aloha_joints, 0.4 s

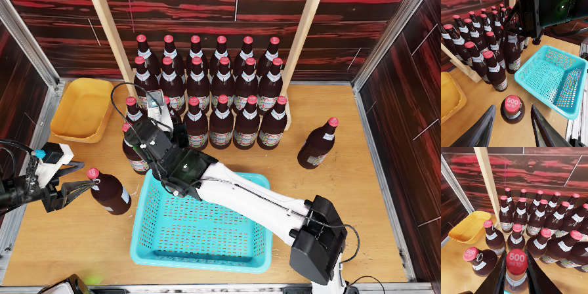R joints 57 116 103 -16 43 19, 396 103 276, 91 17 -37, 19 -98 3, 29. L joints 28 71 61 -69 59 76, 258 277 245, 49 -71 -51, -82 -58 2, 56. Camera -7 -12 867, 48 -4 -88, -1 -100 3
[0.487, 1.236, 1.073, -1.206, 1.038, 1.320, 0.59, 0.999, 2.017, 1.789, -0.287, 0.754, 0.336, 0.30]

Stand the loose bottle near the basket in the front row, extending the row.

[0.432, 1.210, 0.980, -1.033, 1.023, 1.220, 0.60, 1.011, 2.036, 1.684, -0.131, 0.778, 0.351, 0.00]
